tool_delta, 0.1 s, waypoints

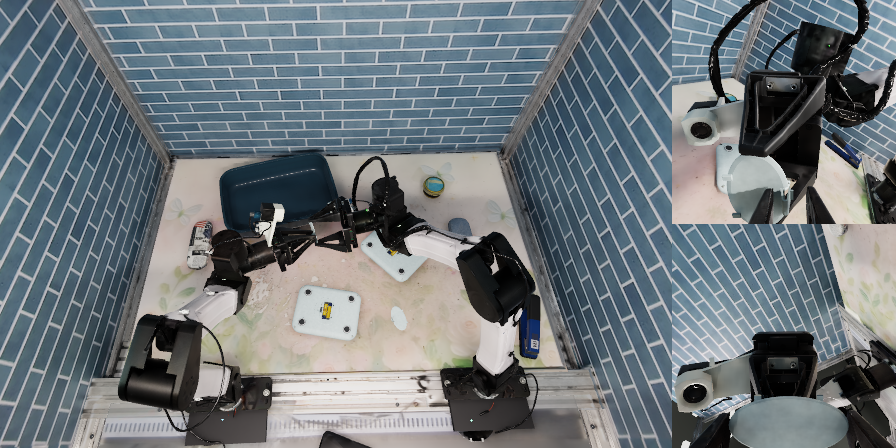R -55 763 436, -98 9 -19, 16 89 -42, 66. L -73 752 415, 92 1 38, 35 -45 -82, 17. Camera 980, -1 86 51, 100 1 0

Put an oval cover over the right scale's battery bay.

R499501476500501500497 L501498457500499494502
